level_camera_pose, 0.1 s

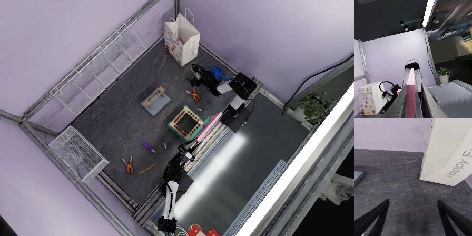R 107 1427 705, -68 42 61, 66 -3 75, 91. L 108 1120 189, 67 -46 59, 73 23 -65, 24. Camera 1498, 0 96 27, 100 0 0
R527857426432542561566497575091 L527780297567454559573523435024

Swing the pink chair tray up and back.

L527783299566458562574521436023
